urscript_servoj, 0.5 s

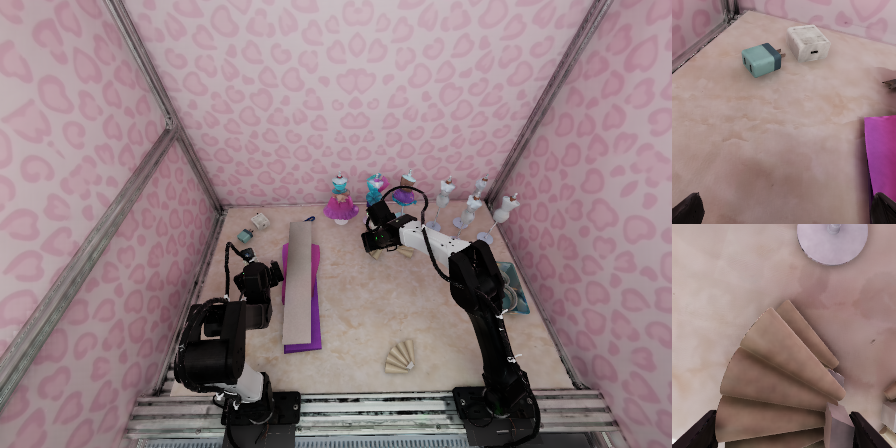R joints 30 132 107 -37 7 13, 494 -43 54, 46 13 -88, 26 -97 0, 70. L joints 2 90 24 38 -13 -11, 385 358 74, 84 26 -47, 34 -94 8, 93. Camera -105 90 878, 64 1 -77, -2 -100 -2
servoj([0.5256, 2.2974, 1.8675, -0.6438, 0.1207, 0.2299]) # right
rq_move(63) # right
servoj([0.0428, 1.5704, 0.4205, 0.6682, -0.2262, -0.2007]) # left
rq_move(0) # left

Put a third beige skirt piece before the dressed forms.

servoj([0.5139, 2.3407, 1.8762, -0.5913, 0.1363, 0.2397]) # right
rq_move(68) # right
